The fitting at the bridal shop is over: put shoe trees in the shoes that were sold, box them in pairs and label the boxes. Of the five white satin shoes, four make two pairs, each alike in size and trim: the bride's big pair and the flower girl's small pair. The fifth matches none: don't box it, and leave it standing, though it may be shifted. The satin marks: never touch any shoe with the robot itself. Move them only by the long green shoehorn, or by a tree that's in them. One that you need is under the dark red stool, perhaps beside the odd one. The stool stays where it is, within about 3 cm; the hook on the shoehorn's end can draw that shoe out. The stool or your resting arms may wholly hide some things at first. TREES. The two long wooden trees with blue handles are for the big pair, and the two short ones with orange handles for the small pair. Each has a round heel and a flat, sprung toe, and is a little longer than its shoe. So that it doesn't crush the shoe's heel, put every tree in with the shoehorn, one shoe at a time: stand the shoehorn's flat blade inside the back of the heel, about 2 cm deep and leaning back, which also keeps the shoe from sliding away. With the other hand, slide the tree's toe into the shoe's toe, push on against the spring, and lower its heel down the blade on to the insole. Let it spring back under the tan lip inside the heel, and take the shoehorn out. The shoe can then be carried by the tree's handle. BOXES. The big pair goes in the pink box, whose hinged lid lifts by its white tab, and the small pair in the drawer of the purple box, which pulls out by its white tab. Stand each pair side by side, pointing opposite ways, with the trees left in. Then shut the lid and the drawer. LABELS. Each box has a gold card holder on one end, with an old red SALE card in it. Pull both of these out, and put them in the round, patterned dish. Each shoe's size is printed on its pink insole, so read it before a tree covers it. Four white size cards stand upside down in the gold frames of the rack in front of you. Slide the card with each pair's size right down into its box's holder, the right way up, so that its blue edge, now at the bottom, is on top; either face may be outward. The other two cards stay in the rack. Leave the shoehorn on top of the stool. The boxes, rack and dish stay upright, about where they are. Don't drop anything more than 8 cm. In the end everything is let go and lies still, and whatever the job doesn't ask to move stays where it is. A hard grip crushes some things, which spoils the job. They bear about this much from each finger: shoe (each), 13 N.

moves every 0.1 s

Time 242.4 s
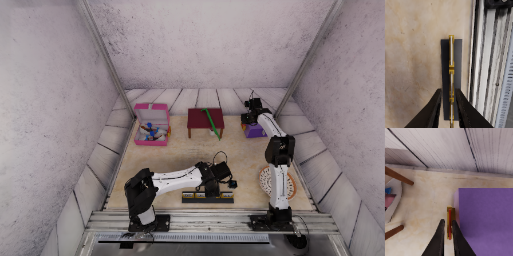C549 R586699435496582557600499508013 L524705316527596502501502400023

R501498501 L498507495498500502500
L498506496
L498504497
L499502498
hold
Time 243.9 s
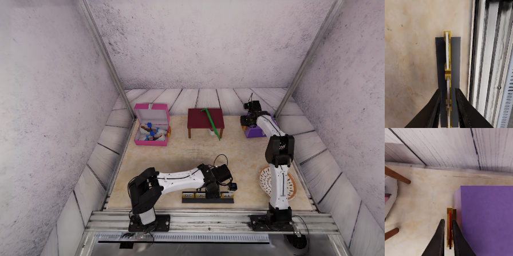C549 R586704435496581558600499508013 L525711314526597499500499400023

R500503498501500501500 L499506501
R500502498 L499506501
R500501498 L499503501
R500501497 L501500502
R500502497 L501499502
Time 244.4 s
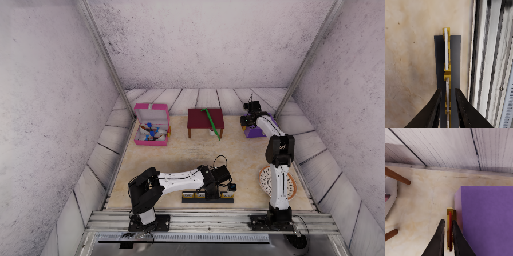C549 R586705435496581559600499509013 L525712314526597499500499400023

R500501497 L501499502
R500501497
R500501497
R500501498
hold
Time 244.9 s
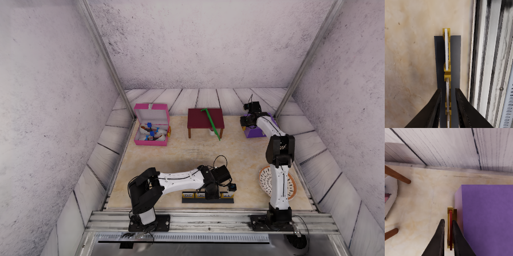C549 R586705435495581559600499509013 L525712314526597499500499400023

hold
hold
R499500499499500500487 L501499500500500500478
R499500499499500500487 L501499500500500500478
L501500500500500500492
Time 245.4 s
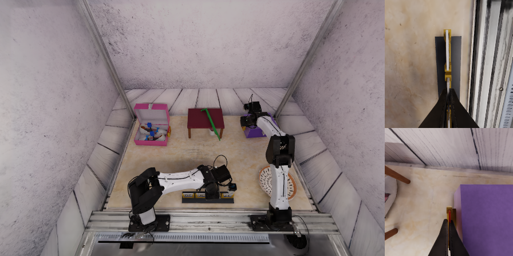C549 R587705435496581559600499508002 L525712314526597499500499400002

L499501500
hold
hold
hold
hold
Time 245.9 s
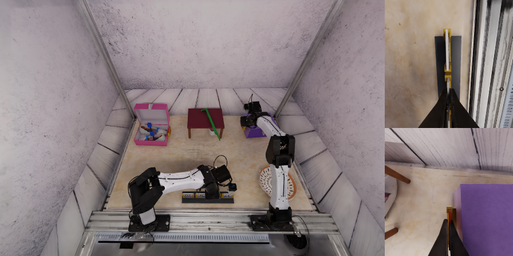C549 R587705434496581558600499508002 L525712314526597499500499400002

hold
hold
R501498502 L501497500
R501496503 L503494500
R501491503 L503489500
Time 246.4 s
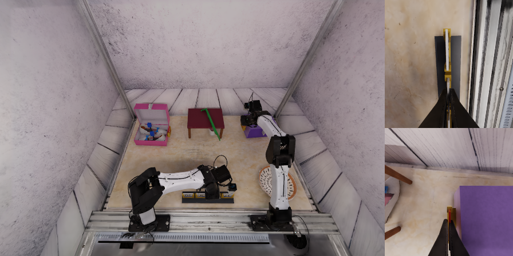C549 R586702434495581558600500509002 L525712314526597499500499400002

R500491503 L503483501
R500492502 L503479501
R500492502 L502476501
R500492502 L502474501
R500492501 L501472501
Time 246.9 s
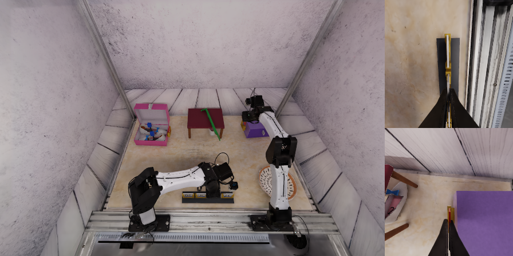C549 R586692435495580560600500509002 L525707314524597499500498400002

R500495500 L500469500
R500499498497500500498 L498468500
R500508499496500500498 L498473500
R500515500496500500498 L498479500
R500519502496500499498 L498485499
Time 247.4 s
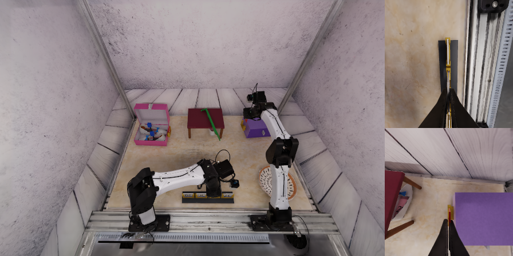C549 R586685434495580560600500509002 L525701314524597498500498400002

R500520503497500499498 L499487500
R500519505 L500487500
R501519506 L501488500
R501517505 L502491500
R501511505 L501496500
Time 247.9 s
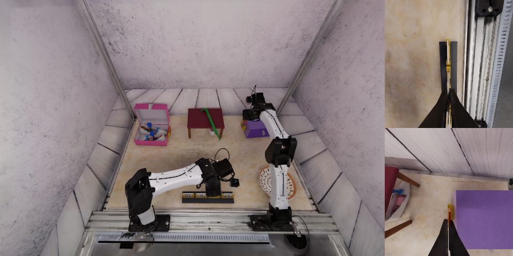C549 R586690434495581558600500509002 L525698314526597499500499400002

R501504503
R501500502
hold
hold
hold
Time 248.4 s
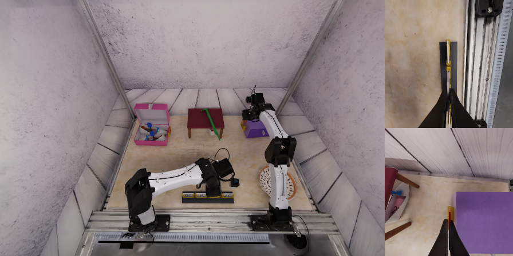C549 R586690435495581559600500509002 L525698314526597499500499400002

hold
hold
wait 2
R501494494500500501498 L504495508495497495498
R503490488501500501498 L509489516489495490498
R504480478502500502498 L513484523484493485498
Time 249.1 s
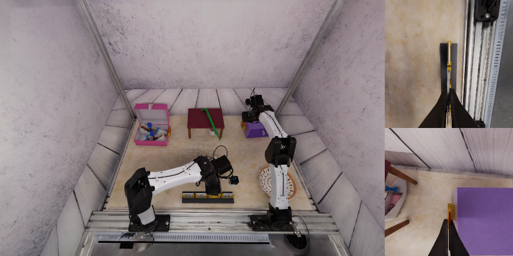C549 R586695432495583555600500509002 L525696317531595495504493400002

R505461472506499503498 L517481527482492483498
R508456465508500504498 L518485520482494484498
R511458464509500505498 L518489515483496485498
R511465464509500505498 L516491511484497486498
R509472465508499505498 L516490512484497486498
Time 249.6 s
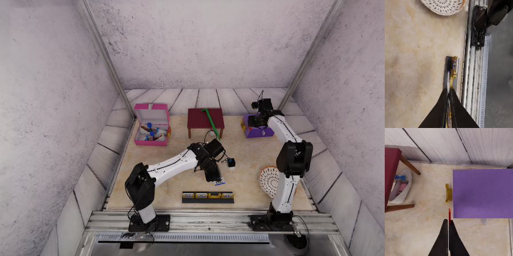C549 R591688416493582556600503508002 L529690325549585482511474404002

R506478463507497505498 L516489514484496486498
R504480463507497505498 L516488515485496486498
R505481462507497505498 L515488515485495487498
R505481462507497505498 L515488515485495487498
R505484461506497505498 L516488515485495487498
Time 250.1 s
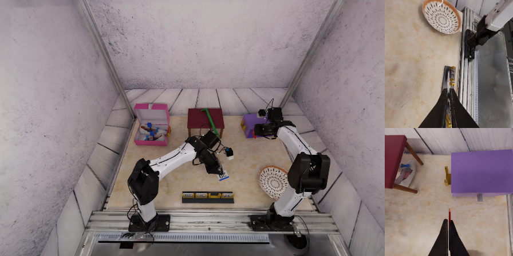C549 R594687400489581557599507509002 L533685331561575474512459409002

R503484474506498504498 L513492511488497490498
R502487473505498504498 L512492512487497489498
R503489470505497504498 L513490513487496488498
R505493460504497505498 L513488517485495487498
R503489472504498504498 L511491514489496490498
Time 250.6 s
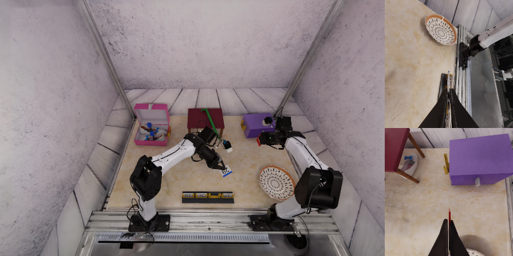C549 R598687384485580558599511509002 L536682336573561469511445418002

R502488473505497504498 L512490514488496489498
R501491470505496504498 L513489515487496488498
R503497459503496504498 L513488518486496487498
R504496456503497504498 L513488521485495487498
R501496457503496505498 L513487520485495486498
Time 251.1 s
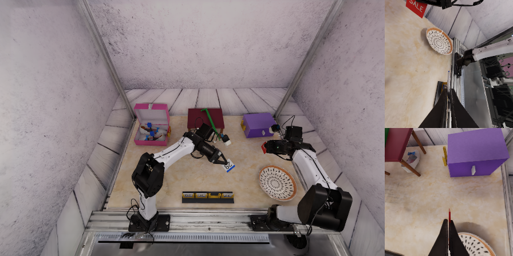C549 R601687371483577561599514510002 L539678341582547466509433427002

R499500455502495505498 L513485520485495486498
R497501466501495505498 L510490515489497489498
R496502466501494505498 L509495514488497490498
R496503463501494506498 L509497515486497490498
R497506455501494506498 L510497518485496488498
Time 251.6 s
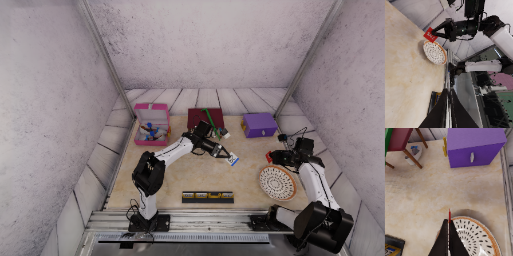C549 R604689359480576562598517511002 L543672346589533467504424435002

R494502465501494505498 L508498516488497491499
R493503467502493504498 L508495517488497490499
R496507465502493504498 L509491519488496488499
R498510459502494504498 L509492520487496487499
R501515460502496504498 L509492522486495487499
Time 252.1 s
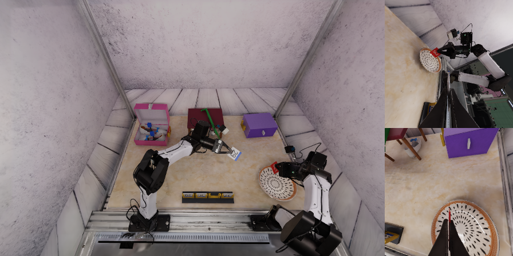C549 R609693343479575563598518511002 L546669352594515469497414449002

R500519465502497504498 L509488524487495486499
R500521469502499504498 L508485522488494486499
R496523477502499505498 L508482523487494485499
R493521486502498505498 L507482523487493485499
R491518492502497505498 L506484522488493486499
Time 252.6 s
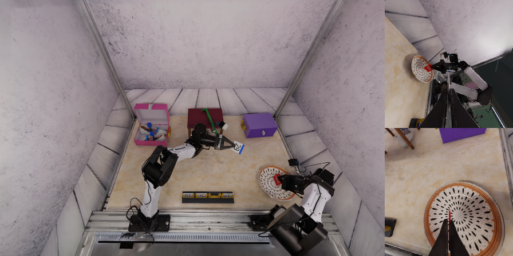C549 R612704332479576562598521507002 L550666359596496473487407465002

R494514498503498503498 L503485519491493488499
R496511502504498502498 L501484514496494490499
R496508503505498502498 L499486511498495492499
R496506504504499502498 L500491511499495494499
R496504504504499502498 L500496511499495495498
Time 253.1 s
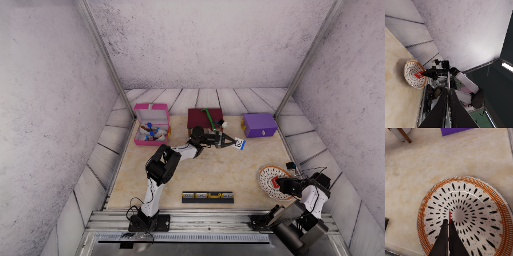C549 R612710331479576562598520508002 L551662361596488476481407470002

R496504503504499503498 L501500512499495496498
R495504502503499504498 L501502512499495497498
R492504501502499505498 L501503511499496497498
R492501501502499505498 L501502510500496497498
R492499501502499504498 L501502510500496497498
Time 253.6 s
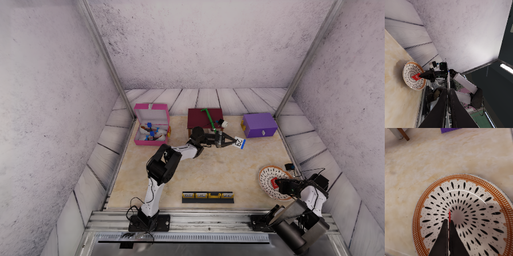C549 R612713331479576562598520509002 L552661362596486477479407471002

R493497501502499504498 L500503509500496498498
R492497501502499504498 L499501506
R493497500502500505498 L499499504
R492497500502499505498
R493497500502500504498
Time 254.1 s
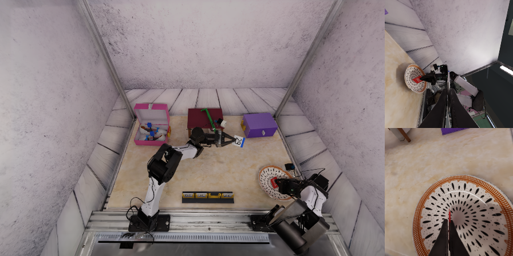C549 R611713332478574563597521509002 L551662364597484481479407470002

R494498500501500503498
R496499499
R498499500
hold
hold
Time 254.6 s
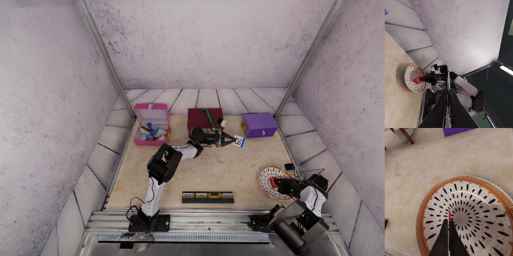C549 R610712332476573564597523510002 L551662364597484481479407470002

hold
R501500500500500500528
R501500500500500500528
R501500500500500500520
hold
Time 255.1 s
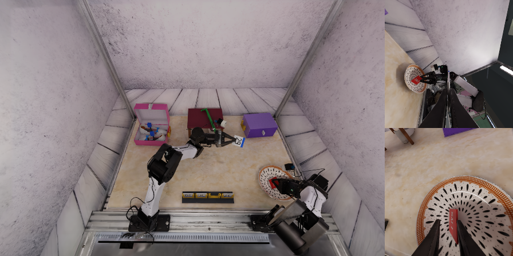C549 R610712332476573564597523510029 L551662364597484481479407470002

R498492496499499501500
R496483493498499503500
R497468493500499503500
R499456496502499502500
R498455497503499502500
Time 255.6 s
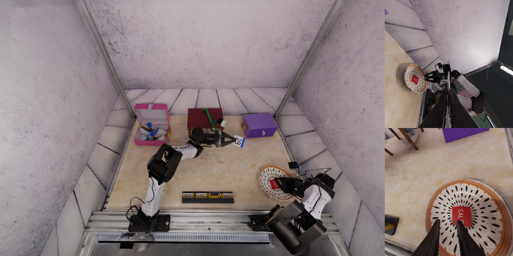C549 R610705330475573564596525508029 L551662364597484481479407470002

R486461502505499509500
R476467508507500517500
R468471511508501523500
R467470514508502525500
R467468516509503526500
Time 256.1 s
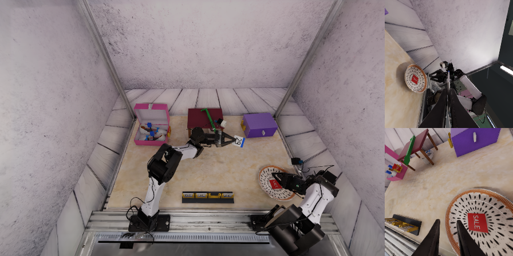C549 R602692333462561570589544510029 L552662364597484481479407470002

R467467516509503527500
R470466518510504527500
R471468520510504528500
R473465521511504528500
R476461523512505527500
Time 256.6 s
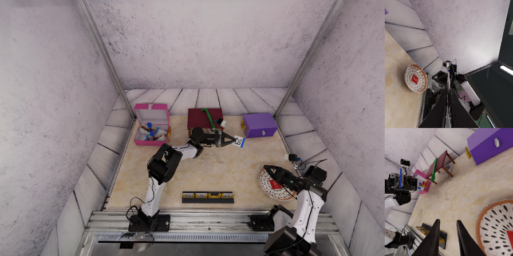C549 R589682339448538576572568514029 L552662364597484481479407470002

R487467519510504520500
R486468518509504520500
R482470517508503521500
R475471516509503523500
R478465519511507523500
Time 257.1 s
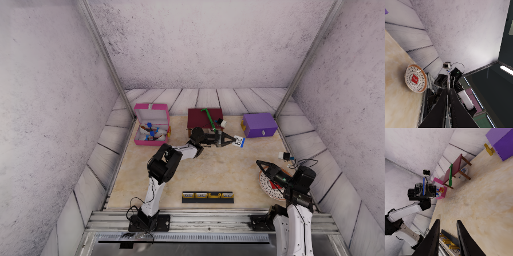C549 R576676341438518577550584521029 L552662364597484481479407470002

R484457523513510524500
R486452525515513525500
R489445526520514525500
R492439526523516525500
R496448531519515519500
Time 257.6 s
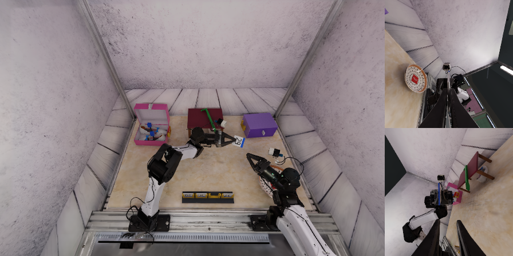C549 R564669347436498577528593525029 L552662364597484481479407470002

R499456530515514513500
R502462527513512508500
R501463522513509505500
R500462517513507504500
R500465514512506503500
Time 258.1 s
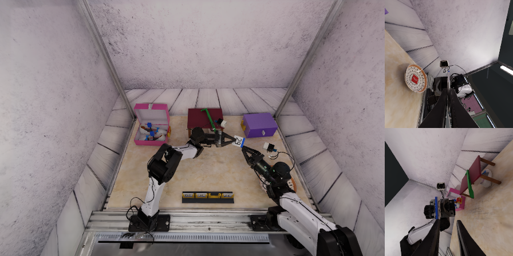C549 R560667357441494581522595524029 L552662364597484481479407470002

R499469512510505503500
R500471511510505502500
R499472510510504502500
R501471508510504502500
R500471508510504502500
